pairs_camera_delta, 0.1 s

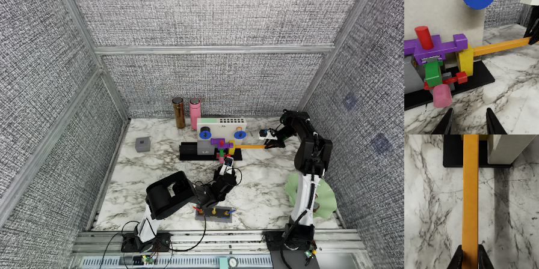R 360 64 990, -49 55 68, 1 -77 63, 16. L 133 165 899, 33 -51 80, 94 26 -22, 37. Camera 887, -1 -63 -78

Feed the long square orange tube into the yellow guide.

R: position x=-19 y=-2 z=+0 rotation rx=+0.2 ry=+0.3 rz=+0.4 grip=-16 | L: position x=+0 y=+0 z=+0 rotation rx=+0.0 ry=+0.0 rz=-0.1 grip=+1
